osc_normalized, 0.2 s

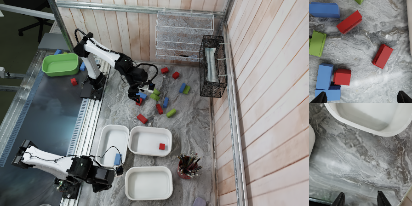R 207 -335 144, 22 -4 -97, 41 -90 13, 41. L 316 170 152, 31 -17 -94, -17 -98 12, 87. Camera 451 -510 1233, -4 51 -86, 100 8 0

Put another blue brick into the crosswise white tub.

[-0.001, -0.002, 0.000, 0.000, 0.000, 0.000, 0.14, -0.095, 0.156, -0.015, 0.055, 0.038, -0.009, -0.87]
